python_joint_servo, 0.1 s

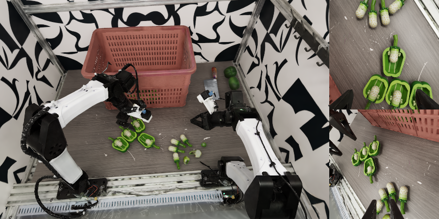R joints -3 51 39 -50 -49 -15, 203 -189 180, 35 73 -58, 53 -67 -52, 19. L joints -34 99 82 -65 23 86, 232 52 156, -16 -39 -91, -84 53 -8, 84. Camera -186 -45 841, 57 -3 -82, -7 -100 -2
right.servo_j([-0.059, 0.895, 0.685, -0.878, -0.861, -0.267])
right.gripper.move(0.019)
left.servo_j([-0.595, 1.721, 1.436, -1.142, 0.408, 1.506])
left.gripper.move(0.084)

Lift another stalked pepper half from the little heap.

right.gripper.move(0.018)
left.servo_j([-0.588, 1.858, 1.397, -1.149, 0.473, 1.627])
